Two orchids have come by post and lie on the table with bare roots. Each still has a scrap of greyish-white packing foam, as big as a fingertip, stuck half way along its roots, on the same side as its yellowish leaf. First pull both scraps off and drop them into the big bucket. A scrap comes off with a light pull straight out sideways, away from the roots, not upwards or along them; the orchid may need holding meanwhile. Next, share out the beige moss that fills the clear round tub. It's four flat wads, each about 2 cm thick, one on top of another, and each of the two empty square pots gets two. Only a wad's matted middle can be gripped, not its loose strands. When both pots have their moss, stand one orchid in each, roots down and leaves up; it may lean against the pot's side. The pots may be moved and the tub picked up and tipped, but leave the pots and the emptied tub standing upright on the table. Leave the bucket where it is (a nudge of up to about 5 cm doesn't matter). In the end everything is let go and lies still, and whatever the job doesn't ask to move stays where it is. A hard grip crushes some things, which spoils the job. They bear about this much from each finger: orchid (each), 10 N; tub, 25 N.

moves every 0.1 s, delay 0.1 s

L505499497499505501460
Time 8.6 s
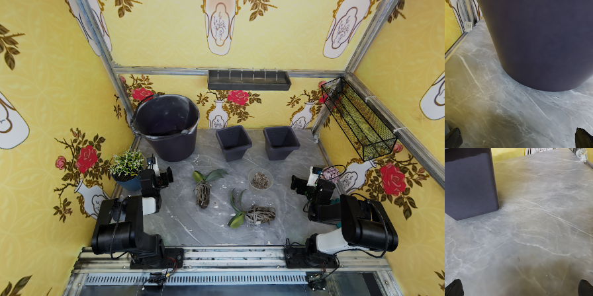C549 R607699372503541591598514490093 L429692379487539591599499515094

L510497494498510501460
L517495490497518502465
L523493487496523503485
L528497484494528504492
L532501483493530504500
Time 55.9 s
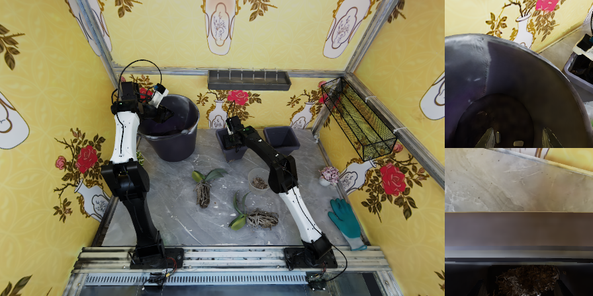C549 R518695430481580558595500531055 L447634419552554566579498439040

R499505497
R499504498
R500504498
R500503499
R500503499
R500503499
R501502500
hold
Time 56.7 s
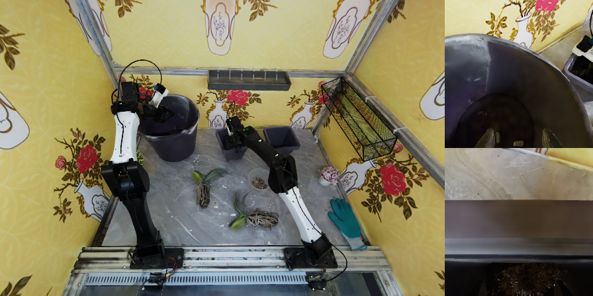C549 R518696429481580557595500531055 L447634419552554566579498439040

hold
R502489495
R503477490501500500500
R506457483
R508431479504501502500
R505428485506501503500
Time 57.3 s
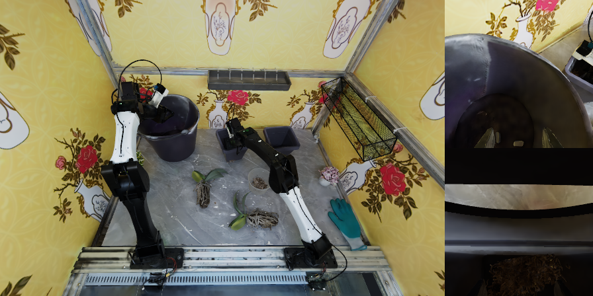C549 R520698426484583553595499531055 L447634419552554566579498439040

R504420483507501504500
R504421479507501503500
R508425466502500502500
R506435472503501502500
R509433466502501502500
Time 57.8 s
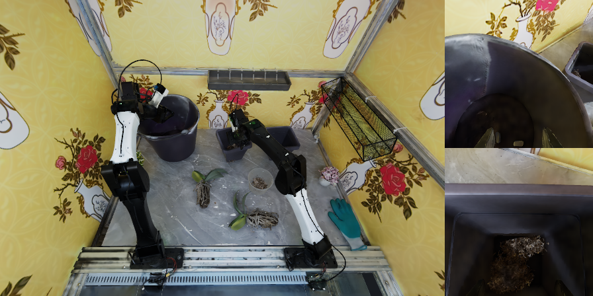C549 R523679419483583554595499531055 L447634419552554566579498439040

R512446461498501501500
R515458453493501499500
R516466450491501498500
R520481450489500497500
R524493451487500496500
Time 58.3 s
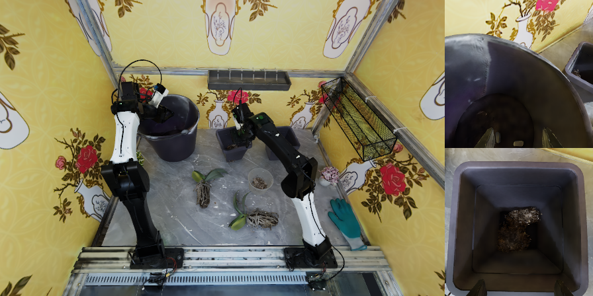C549 R527667406485587548595499531055 L447634419552554566579498439040

R525499454486500496500
R526501462488500498500
R528504467489500498500
R529506469490500499500
R529506472491500499500
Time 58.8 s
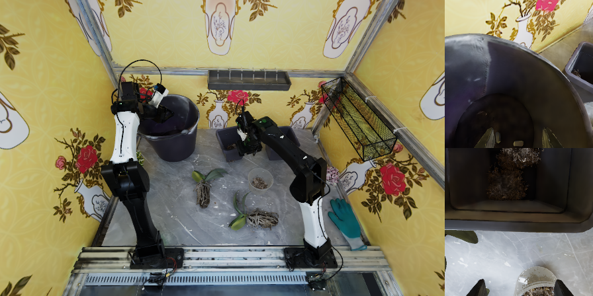C549 R535675390492596528595498532055 L447634419552554566579498439040

R527506471491499499500
R523504471492499499500
R520503470492498499500
R518501470493499500500
R516499473494499500500
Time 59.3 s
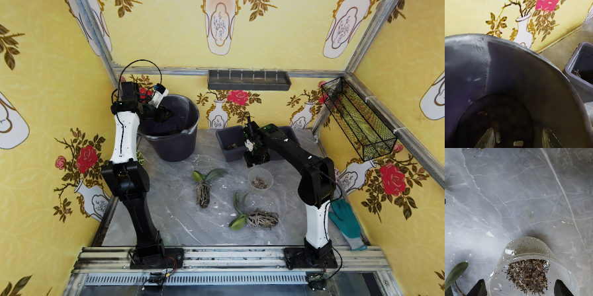C549 R546685378498599511595498532055 L447634419552554566579498439040

R514496477495499500500
R509491484
R508491486498499501500
R508490486
R508490486499500501500
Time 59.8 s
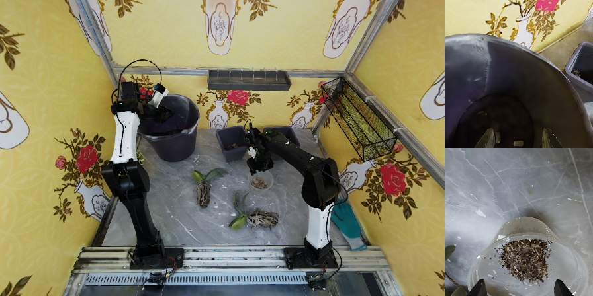C549 R549690371500600503594499533055 L447634419552554566579498439040

R508489488499500501500
R506489490
R507490490499500501500
R507490489
R506488491500500502500
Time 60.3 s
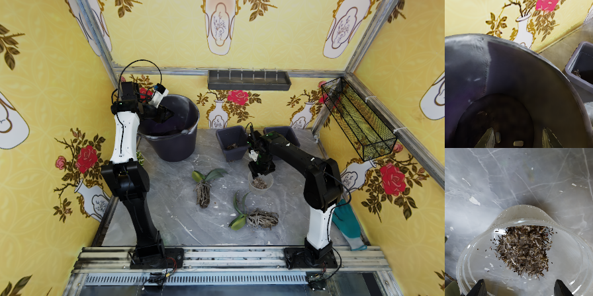C549 R551691368502600499594499533055 L447634419552554566579498439040

R505488492
R503486495
R502485497
R502485497
R502485497
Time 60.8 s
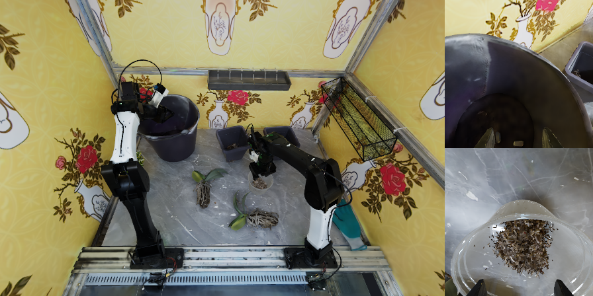C549 R552692366502600497594499533055 L447634419552554566579498439040

R502487497
R502492498
R501498498
R501502498
R500502499
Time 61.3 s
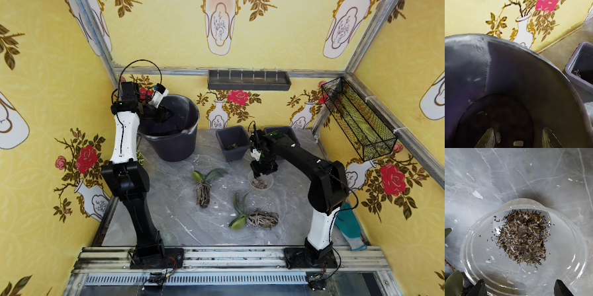C549 R552688366499600500594501533055 L447634419552554566579498439040

R500502499
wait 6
R501513500499499499500
R501524501
R501531501
R499532505
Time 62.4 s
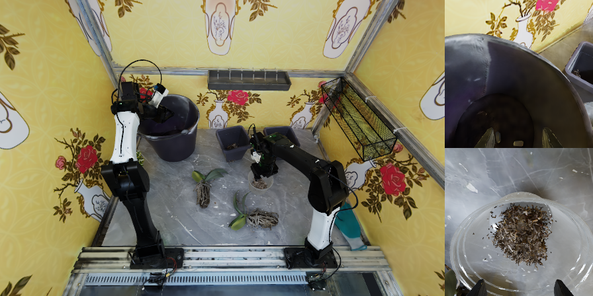C549 R554692364501600497594500534055 L447634419552554566579498439040

R497531508
R496531509
R496529509
R497526509
R497518508
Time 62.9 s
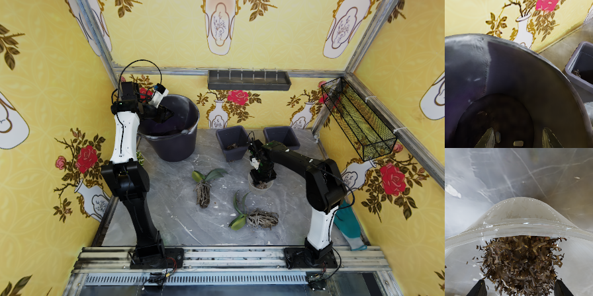C549 R554702363501600497594500534055 L447634419552554566579498439040

R497516508
R497515507
R498514505
R499513504500500500495
R499512504500500500495
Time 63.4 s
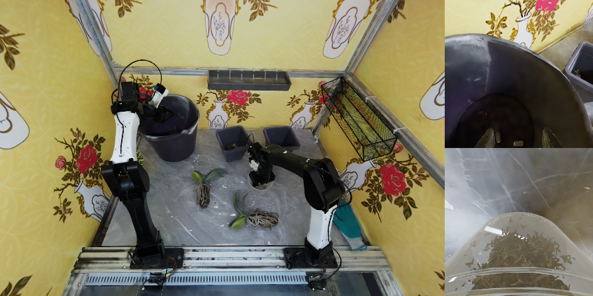C549 R553707364500600498594500534054 L447634419552554566579498439040

R499512504500500500494
R499512503500500500495
R500510503
R499507503
R499506503
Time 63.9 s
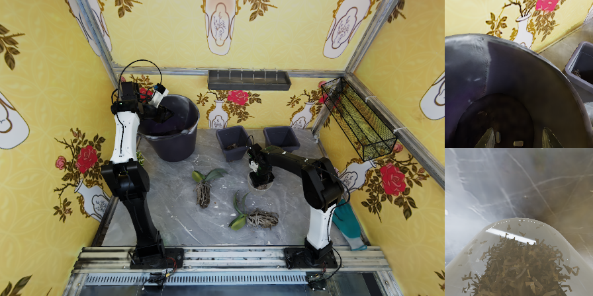C549 R553709365500600498594500534046 L447634419552554566579498439040

R500506503
R500506503499500499495
R500505502500500499495
R500503502
R500502502
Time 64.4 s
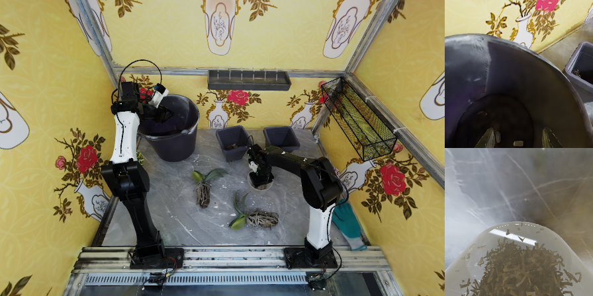C549 R553710365501600498594500534042 L447634419552554566579498439040

R499502502
R499501502
R499502502
R499503501
R499504501
R499506501
R499506501
R499505501
R500505501500500500495
R500505500500500500495
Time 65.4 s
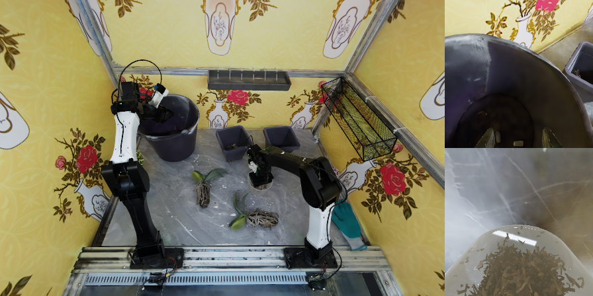C549 R553711365501600498594500534041 L447634419552554566579498439040

R500505500500500500494
R500504500500500500494
R500504500500500500494
R500504500500500500495
R500504500500500500507
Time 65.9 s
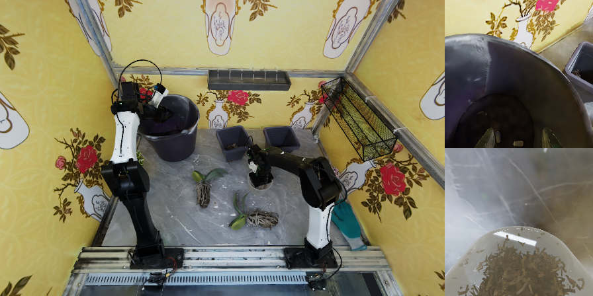C549 R553711365501600498594500534037 L447634419552554566579498439040

R500504500
R500504500
R500504500
R500503500
R500504500
R500503500
R500504500
R500504500
R500489500
R500474500
R500451500
R500430500
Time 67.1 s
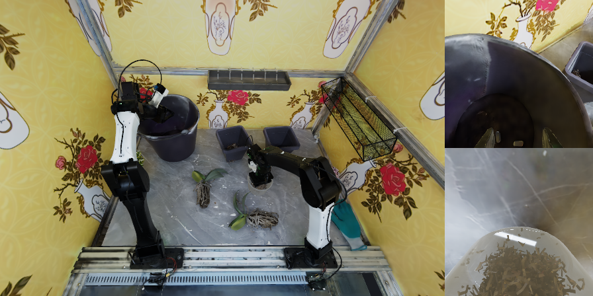C549 R553710366500600498594500534037 L447634419552554566579498439040

R504417500
R510411497
R520414504504502501500
R529421511510504502500
R537433521515505503500
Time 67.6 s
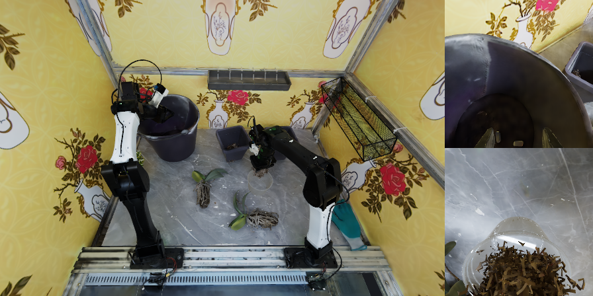C549 R552684374497600504594501533037 L447634419552554566579498439040

R540438532519506503500
R535448536521505504500
R530456536521504504500
R525462534520502504500
R516465526517501503500
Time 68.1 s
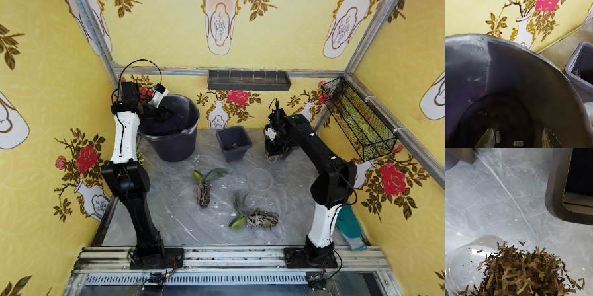C549 R566671387495598521597500524037 L447634419552554566579498439040

R516467529519501504500
R518471534521502504500
R521474539522503505500
R518475530519502504500
R516476532520502504500
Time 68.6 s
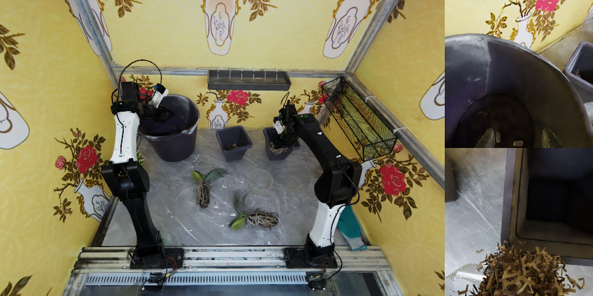C549 R575670399495593536598498519037 L447634419552554566579498439040

R514478532520501505500
R514479532520501505500
R512476530519501505500
R509474524516501504500
R505474521515500504500
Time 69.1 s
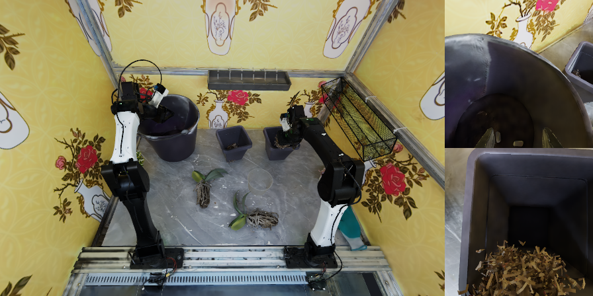C549 R583672409494587549599498514037 L447634419552554566579498439040

R503478517513500503500
R504482515512500503500
R505483513510500503500
R504482513510500502500
R504481513510500502500
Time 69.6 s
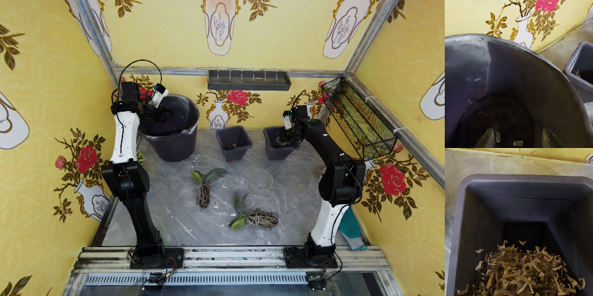C549 R585671414493583556599499513037 L447634419552554566579498439040

R503484512509500502500
R504486511508500502500
R503487509507500502500
R501487507506499502500
R499488505505499502500
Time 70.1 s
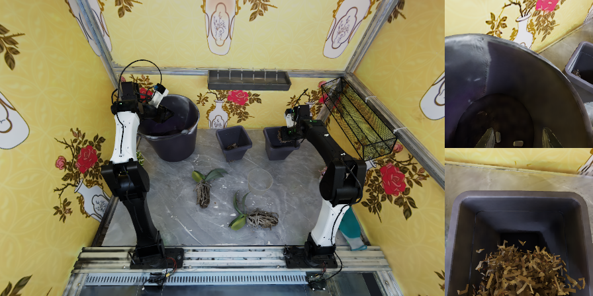C549 R587670417493579561599499512037 L447634419552554566579498439040

R499488503504499501500
R499488503504499501500
R499489503504499501500
R499489503504499501500
R500489502503500501500
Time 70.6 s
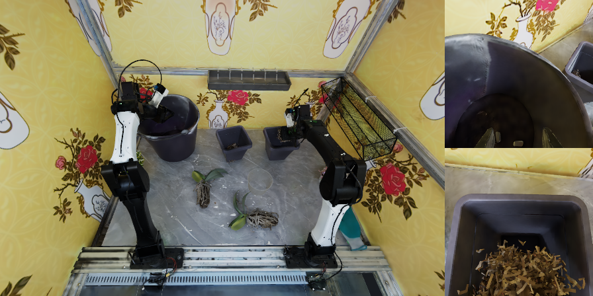C549 R586669418492578562599500513037 L447634419552554566579498439040

R500491500
R500492500
R500492500
R500492500
R500492500
R500492500
R500492500
R500493500
R500494499
R500496499
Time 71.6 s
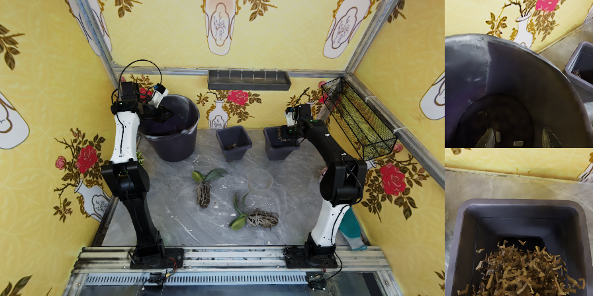C549 R586668419492577563599500513037 L447634419552554566579498439040

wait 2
R500503499
R500503499
R500503499
R500503499
R500503499
R500503500
R500514504
R499525509
R499538515498500499500
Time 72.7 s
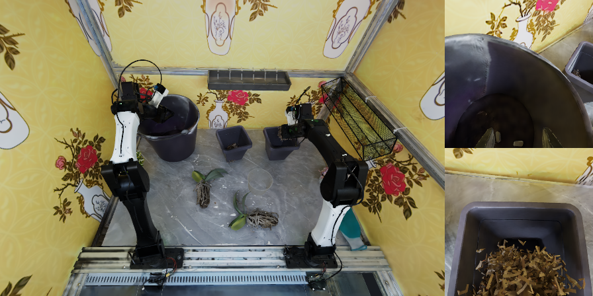C549 R586666419492576564599500513037 L447634419552554566579498439040

R498551520496500499500
R498556521495500499500
R498558520495500499500
R498550518497500499500
R498543517
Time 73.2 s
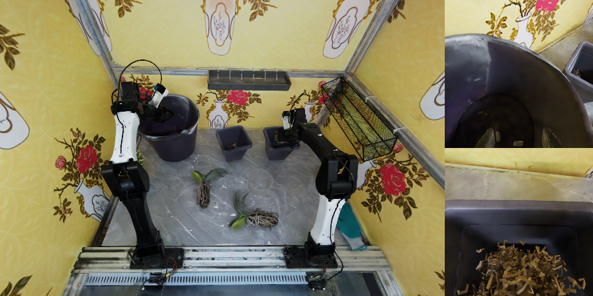C549 R586679424492578562599500513037 L447634419552554566579498439040

R499540515
R500535511498501499500
R499533508497501499500
R499531507497501499500
R500530507497500499500
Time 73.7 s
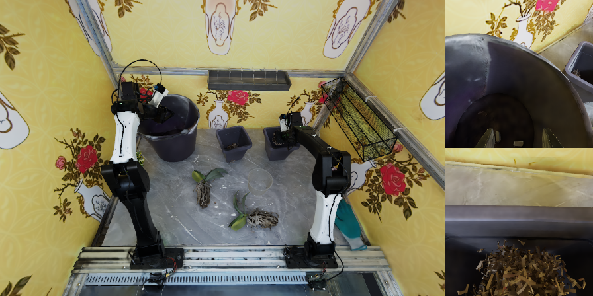C549 R586687428492578561599501513037 L447634419552554566579498439040

R500528507
R500526507
R499524508
R499523508
R500521507
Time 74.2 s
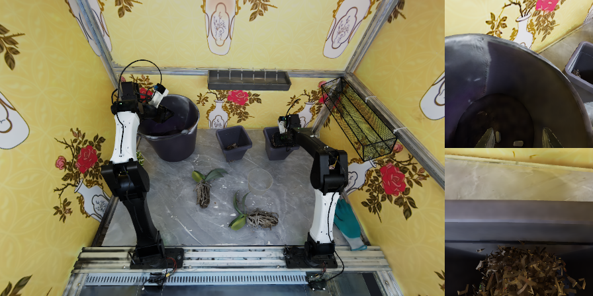C549 R586692429492579560599501513037 L447634419552554566579498439040

R500518506
R500515505
R499515505499500499519
R499515505499500499519
R500513504498500499511
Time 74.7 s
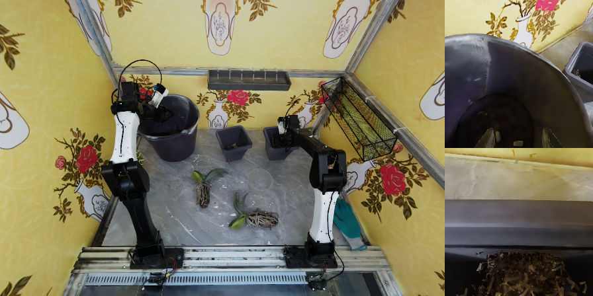C549 R586694431492579560599501513049 L447634419552554566579498439040

R500509501
R500503500
hold
hold
hold
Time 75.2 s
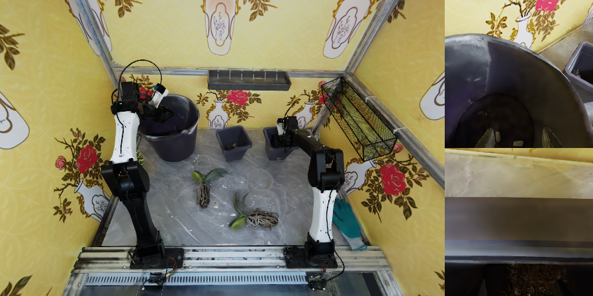C549 R586697431492580559599500512055 L447634419552554566579498439040

hold
hold
hold
hold
R500487493 L508499489496497501540
R501473488 L515497479492495502540
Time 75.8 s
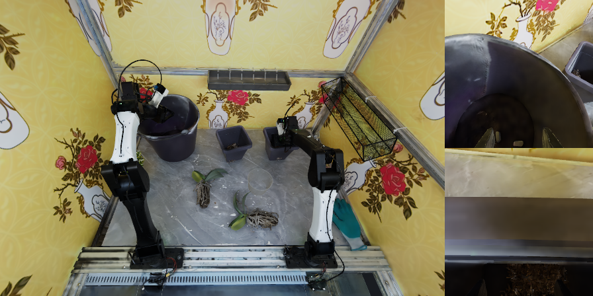C549 R586697431493580559599500512055 L447635419552555566579498439049

R502459483 L520496468489492503525
R502444481 L525489459488491503505
R502434482504500500500 L525487455487490503500
R502447487504500500500 L514490466490491503500
R503454484 L512500468487490503500
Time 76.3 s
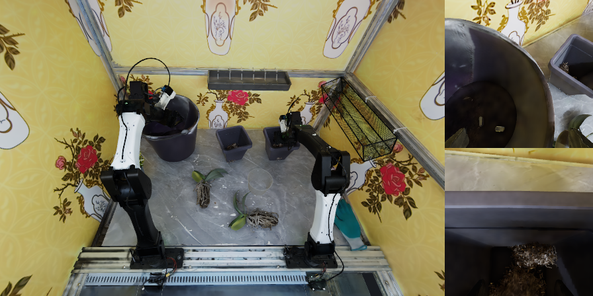C549 R586685426493581558599500512055 L456632409547563562582495444083

R503460480 L512508467485489503500
R503455476 L516509462484488504500
R503458481 L513504466488490503500
R499458474501497499529 L511505465487489504500
R496463466500493498529 L511511464485488504500
